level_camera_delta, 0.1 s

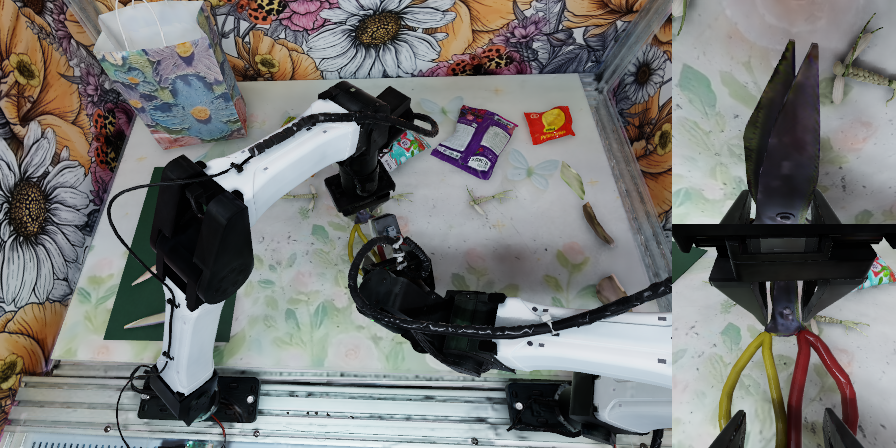R 38 590 238, -26 55 79, 95 -2 33, 46. L 6 608 334, 2 100 -4, 92 0 38, 36. Camera 702, -6 89 45, 100 6 0

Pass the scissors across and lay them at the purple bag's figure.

R496515511501497503499 L500500500500500500464
